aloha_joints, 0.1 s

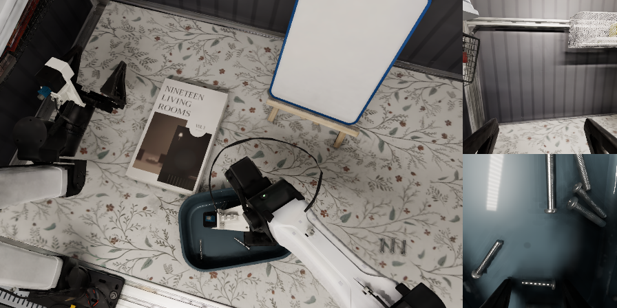R joints 48 111 73 -51 -1 -59, 228 -41 19, -2 4 -100, 96 29 0, 52. L joints 12 97 27 86 20 -3, 421 338 229, 96 -13 26, -13 -99 -2, 90. Camera 136 -5 750, 31 8 -95, 27 -96 0
[0.209, 1.696, 0.473, 1.502, 0.347, -0.052, 1.00, 0.829, 1.934, 1.276, -0.886, -0.019, -1.023, 0.58]

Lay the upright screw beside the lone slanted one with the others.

[0.209, 1.696, 0.473, 1.502, 0.347, -0.052, 1.00, 0.823, 1.938, 1.264, -0.867, -0.023, -1.021, 0.58]
